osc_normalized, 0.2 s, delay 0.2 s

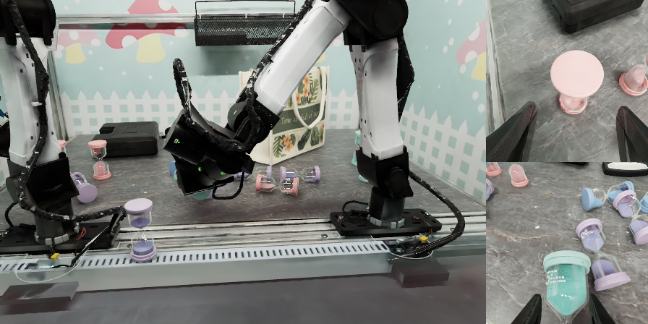R 98 72 70, 76 39 -52, 46 -89 1, 38. L 276 436 90, 82 -36 -43, -40 -92 1, 63. Camera -560 28 346, 94 -9 -34, -9 -100 0

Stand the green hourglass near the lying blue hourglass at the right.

[0.047, -0.085, 0.065, -0.023, 0.052, -0.017, 1.00, 0.000, 0.000, 0.000, 0.000, 0.000, 0.000, -0.37]
